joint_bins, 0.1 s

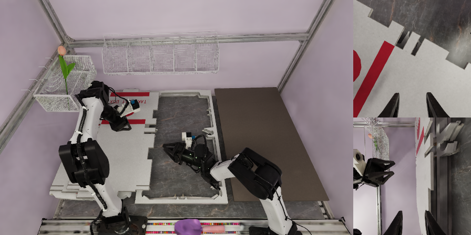R joints 51 125 56 67 -20 90, 305 154 115, 33 94 -3, -2 -3 -100, 31. L joints 14 105 101 -78 22 70, 372 337 187, 20 -33 -92, -84 -55 1, 39. Camera -93 46 876, 60 8 -79, 9 -100 -3

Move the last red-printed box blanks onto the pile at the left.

124 120 126 118 127 124 82 123 133 130 130 128 132 106
